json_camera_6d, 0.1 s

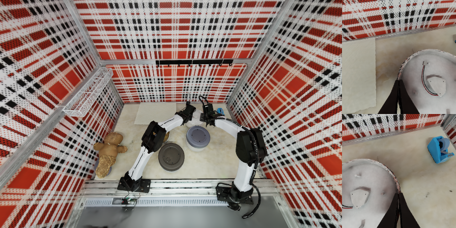R 292 32 877, 16 0 99, 97 18 -16, 4. L 135 2 900, 18 -14 97, 97 18 -16, 4. Camera 796, -1 -64 -77
{"right": {"position": [0.292, 0.032, 0.877], "rotation": [0.180, -0.983, -0.030, 0.971, 0.182, -0.155], "gripper": 0.004}, "left": {"position": [0.135, 0.002, 0.900], "rotation": [0.149, -0.974, -0.172, 0.972, 0.176, -0.156], "gripper": 0.004}}

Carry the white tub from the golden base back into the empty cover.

{"right": {"position": [0.292, 0.032, 0.877], "rotation": [0.179, -0.983, -0.030, 0.971, 0.182, -0.156], "gripper": 0.000}, "left": {"position": [0.135, 0.003, 0.900], "rotation": [0.149, -0.974, -0.171, 0.972, 0.176, -0.156], "gripper": 0.000}}
